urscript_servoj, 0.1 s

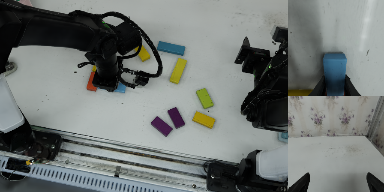R joints -2 89 13 64 2 0, 363 -306 130, 98 -3 -18, -3 -100 0, 91. L joints -43 103 58 -45 1 49, 219 106 19, 0 1 -100, -100 1 0, 27. Camera -131 -61 720, 43 8 -90, 18 -98 0
servoj([-0.0279, 1.5451, 0.2218, 1.1164, 0.0436, 0.0036]) # right
rq_move(0) # right
servoj([-0.7489, 1.7975, 1.0143, -0.7869, 0.0105, 0.8539]) # left
rq_move(180) # left

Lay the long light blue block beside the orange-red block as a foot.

servoj([-0.7489, 1.7975, 1.0143, -0.7869, 0.0113, 0.8539]) # left
rq_move(201) # left
